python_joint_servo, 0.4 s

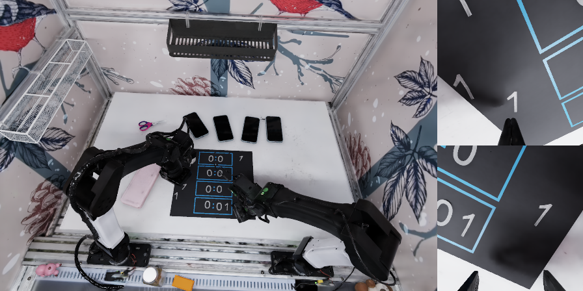R joints 53 78 40 -38 7 24, 165 -116 41, 21 12 -97, 47 -88 0, 63. L joints -28 102 64 -52 9 0, 255 135 37, -8 -12 -99, -47 -87 14, 0. Camera -113 -13 872, 55 1 -83, 5 -100 2
right.servo_j([0.917, 1.364, 0.691, -0.661, 0.116, 0.414])
right.gripper.move(0.063)
left.servo_j([-0.494, 1.775, 1.119, -0.900, 0.151, -0.008])
left.gripper.move(0.000)

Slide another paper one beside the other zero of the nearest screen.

right.servo_j([0.913, 1.389, 0.657, -0.600, 0.118, 0.415])
right.gripper.move(0.064)
left.servo_j([-0.503, 1.797, 1.110, -0.868, 0.150, -0.018])
